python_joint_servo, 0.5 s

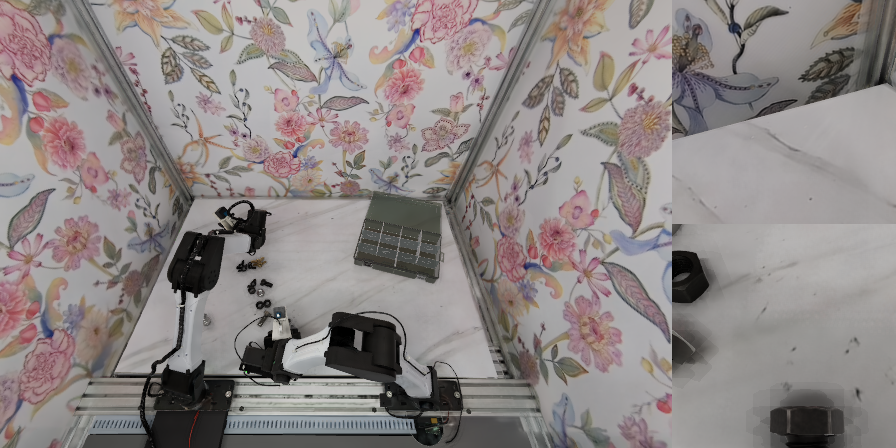R joints 83 121 67 -17 48 66, 175 86 13, 75 11 -65, 14 -99 -1, 40. L joints -12 135 85 5 -75 -43, 516 360 89, 38 91 -18, 92 -39 -2, 35. Camera -135 -69 899, 64 0 -77, 0 -100 0
right.servo_j([1.449, 2.115, 1.170, -0.295, 0.830, 1.153])
right.gripper.move(0.040)
left.servo_j([-0.214, 2.356, 1.482, 0.091, -1.306, -0.747])
left.gripper.move(0.035)

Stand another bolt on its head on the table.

right.servo_j([1.448, 2.115, 1.170, -0.291, 0.829, 1.153])
right.gripper.move(0.008)
left.servo_j([-0.241, 2.186, 1.219, 0.316, -1.139, -0.614])
left.gripper.move(0.036)
